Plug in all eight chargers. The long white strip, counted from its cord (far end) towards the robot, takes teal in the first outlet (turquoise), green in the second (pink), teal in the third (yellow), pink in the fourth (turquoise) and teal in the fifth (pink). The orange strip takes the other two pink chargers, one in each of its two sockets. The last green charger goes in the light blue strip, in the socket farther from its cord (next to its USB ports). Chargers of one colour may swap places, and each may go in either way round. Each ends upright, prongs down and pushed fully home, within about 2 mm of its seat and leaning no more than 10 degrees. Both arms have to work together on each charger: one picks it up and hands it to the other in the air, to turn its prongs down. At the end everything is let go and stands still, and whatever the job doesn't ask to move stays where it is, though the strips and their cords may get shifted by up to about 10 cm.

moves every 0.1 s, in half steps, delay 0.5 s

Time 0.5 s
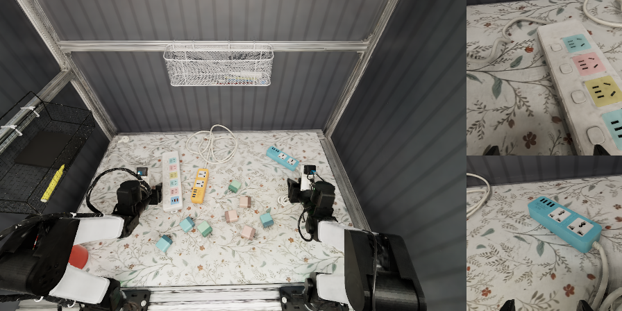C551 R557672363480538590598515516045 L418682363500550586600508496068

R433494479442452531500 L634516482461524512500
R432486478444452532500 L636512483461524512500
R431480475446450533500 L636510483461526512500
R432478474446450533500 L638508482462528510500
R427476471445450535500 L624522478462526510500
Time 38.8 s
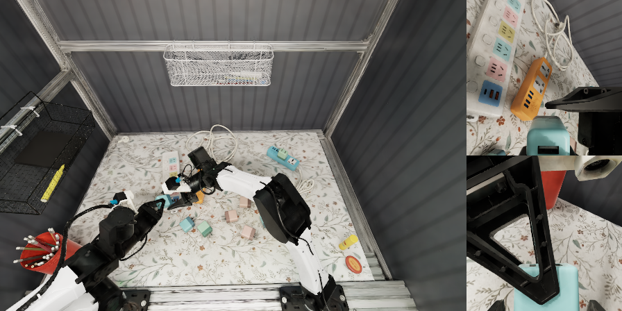C551 R440662333414533461452478585059 L438660331527543586558421521025

R632500525498522476500 L510498569475516543490
R650506517499528467500 L513500573472520548490
R658514512500532461508 L509510571468522553490
R658526512499536455508 L506514569466522557490
R661542511497538450505 L503520567463522559490
R663548511496538449500 L496526562461520563490
R663548511497538447500 L486528555463516562490
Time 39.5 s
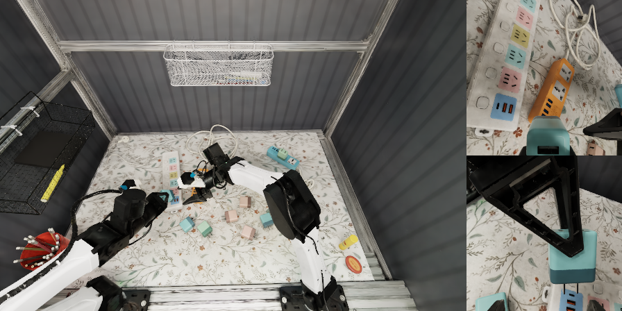C551 R455665340414540467459484590059 L438664340520560578573438530025

R664548509495538446500 L479532543464514560490
R656544507496536449500 L468536518470510550490
R648542501496534451500 L464538502476506541490
R617532495496526460500 L463532485484502528490
R587522491497518470500 L467522485491500520490
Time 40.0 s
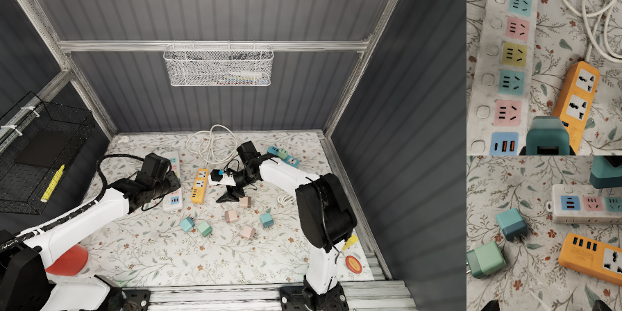C551 R485671346422562487480495598067 L442667357507579562592470527025

R549508487498508480500 L476510490495498513490
R528500484500502488500 L480510491496498511490
R516496481500500493500 L483506493498498508490
R513494482 L485506494498496508490
R510492483 L485504494498496508490
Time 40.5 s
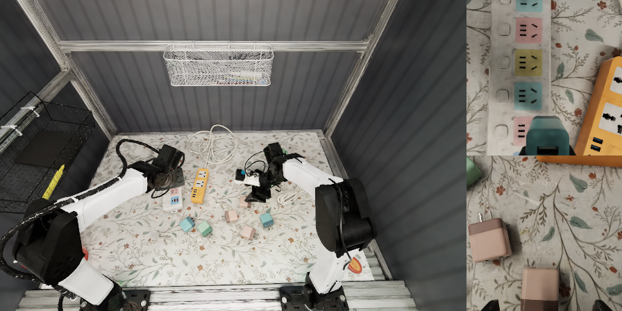C551 R512679351440580501503501600067 L440673361493586550597495523026

R510492483 L487500495499496506490
R508492486 L489500496499496506490
R505494491 L491502495
R503500495 L494502494
R502502497 L498502496
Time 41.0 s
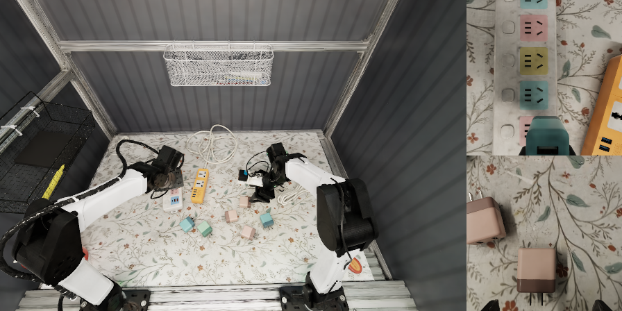C551 R516681351445583502505501600067 L439675361491587549598498522026

hold
hold
hold
hold
L498502496
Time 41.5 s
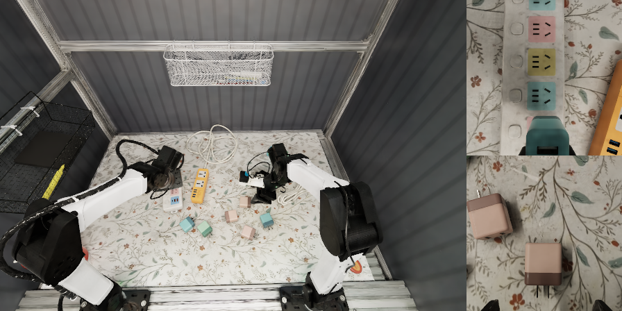C551 R517680349446584502505501600067 L437675360488586549597501523026

L492506493
L491506492
L490504494
L489498498
L493494500506502497490
L498494503506502497490
L502494508506502497490
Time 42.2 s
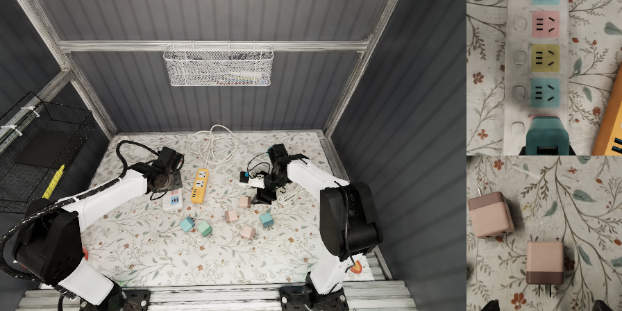C551 R517680349446584502505501600067 L436676359487587547597502524026

L504494509506502497490
L502492508506502497490
L501494505504502498490
L501492505
L501492505
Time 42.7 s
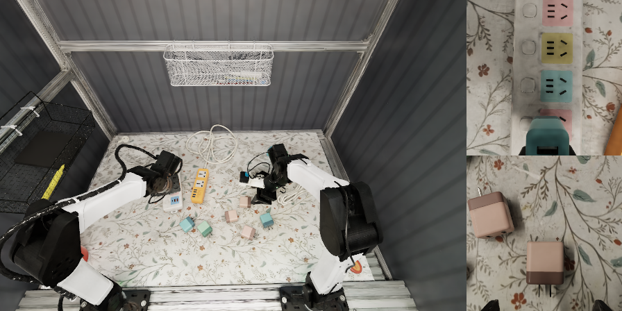C551 R517680349446584502505501600067 L434679357486588546597503525026

L501492505
L501492505
L502492504
L503494502
L503494502
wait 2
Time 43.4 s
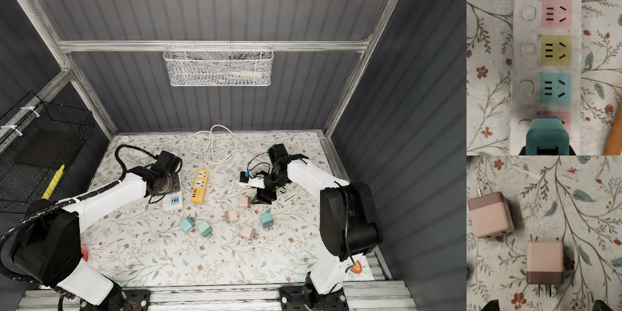C551 R517680349446584502505501600067 L434679358486587547597502525026

hold
hold
hold
hold
R488518500 L501504498
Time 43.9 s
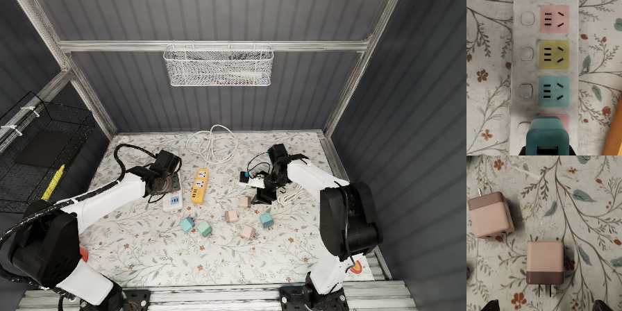C551 R517680349446584502505501600067 L435678358487587548597502524026

R475538499500502500500 L502506497
R469558498 L502510497
R465574496498506499500 L502512497
R473578503498506499500 L502514497
R483580506497506498500 L504514498
R489570507498504496500 L502514497
R491560504 L504516498
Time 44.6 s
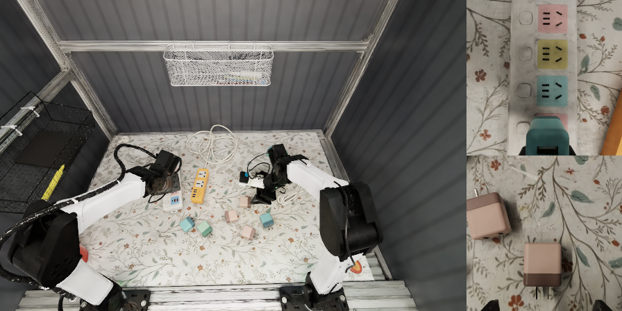C551 R516681349446584503506500600067 L435678358487587548597501524026

R493546500 L501518498
R495538497495502497500 L501518498
R498534496493502496500 L502526497
R500534493493502496500 L501532494
R498534492493502496500 L501540491
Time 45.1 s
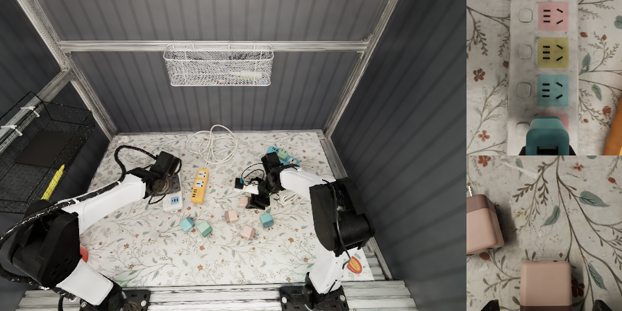C551 R512690349445583505507499600067 L435679358487587548597501524026

R498534492493502496500 L501546491495500501490
R499530490493502496500 L500552488492500502490
R501518494495502497500 L501556487492500502490
R501506498 L499564483489502503490
L498574480486502504490
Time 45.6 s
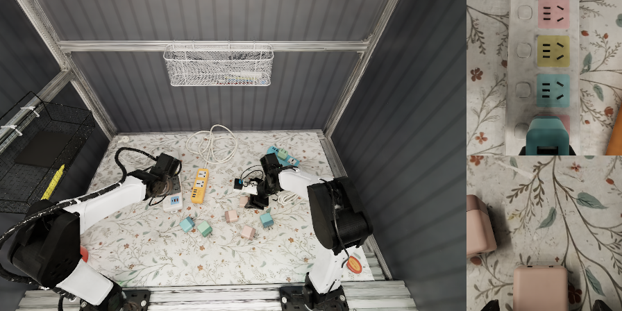C551 R512692350445583506507497600067 L435681358488586549597500524026

L497582473482502503490
L496592467478502506490
L494598464475502506490
L491598460473502507490
L491584460473502507490
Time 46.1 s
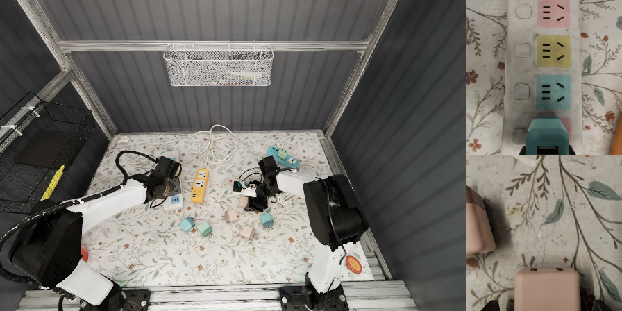C551 R512696349447584504508500600067 L435683359489584552597498524026

L493574461473502507490
L494560464475500506490
L495548469475500506490
L496540472478500506490
L497534473478500506490
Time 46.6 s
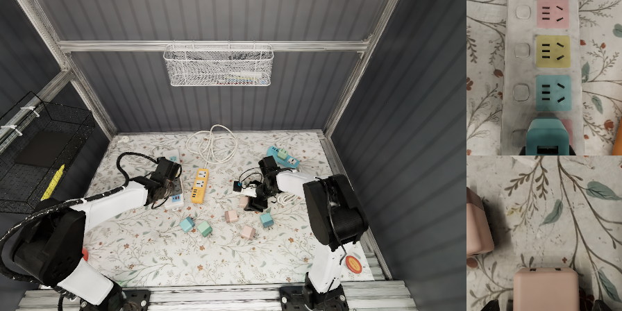C551 R512696349447584504508500600067 L435684360489582556597497524025

L496528475479500504490
L498524476481500505490
L500518481484500504490
L499512486486500504490
L502506489489500503490
L502506492491500504490
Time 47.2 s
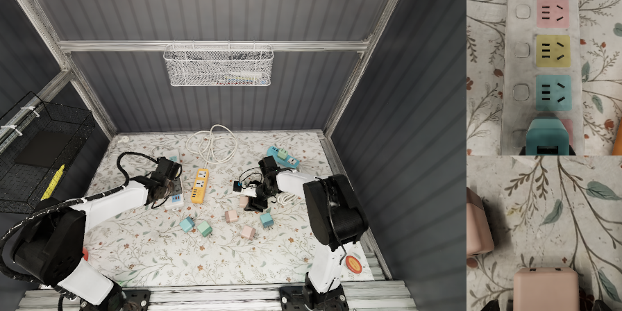C551 R512696349447584504508500600067 L435684360489583555597498524026

L503506495492500502490
L502506497495500501490
L504506498
L504506498
L504506498
